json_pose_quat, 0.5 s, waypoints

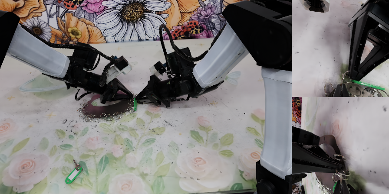R 352 -37 23, 26 81 -52, 11 -56 -82, 2. L 370 -1 18, 2 -85 -53, -97 -13 18, 2. Camera -137 -39 512, 71 -3 -71, -6 -100 -2
{"right": {"position": [0.352, -0.037, 0.023], "rotation": [0.468, -0.872, 0.012, -0.145], "gripper": 0.002}, "left": {"position": [0.370, -0.001, 0.018], "rotation": [0.375, 0.687, -0.541, 0.307], "gripper": 0.002}}

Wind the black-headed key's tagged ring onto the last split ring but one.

{"right": {"position": [0.350, -0.039, 0.018], "rotation": [0.462, -0.876, 0.019, -0.140], "gripper": 0.000}, "left": {"position": [0.368, -0.003, 0.013], "rotation": [0.421, 0.667, -0.513, 0.340], "gripper": 0.000}}
